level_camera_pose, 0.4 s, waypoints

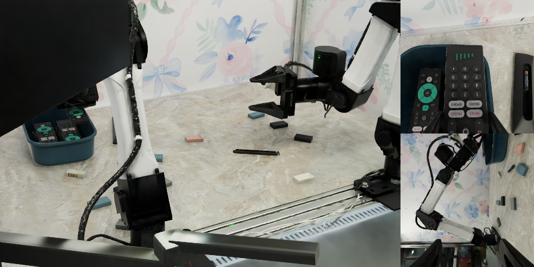R 134 466 1298, -97 1 -23, 1 100 0, 64. L -310 532 1381, -25 71 66, 94 0 35, 44. Camera 639, 1 40 92, 100 -1 0
R534617574403501477501600500064 L422633595475571566594500535044

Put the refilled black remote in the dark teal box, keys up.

R534617574403500478500600500065 L420635594474571565593500537030
